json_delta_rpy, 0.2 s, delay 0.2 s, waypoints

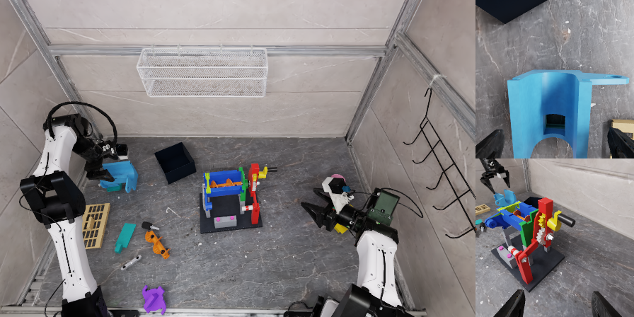R 288 -287 218, 65 72 -25, 74 -67 0, 60. L 477 390 114, 12 -30 -94, -99 -12 -9, 94. Camera -115 -77 873, 65 1 -76, 1 -100 0

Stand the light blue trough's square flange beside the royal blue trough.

{"right": {"position": {"x": -0.6, "y": 0.7, "z": -1.6}, "rotation": {"roll": -0.1, "pitch": -0.2, "yaw": -0.1}}, "left": {"position": {"x": 7.3, "y": -8.2, "z": -11.7}, "rotation": {"roll": 0.2, "pitch": -2.2, "yaw": -0.1}}}
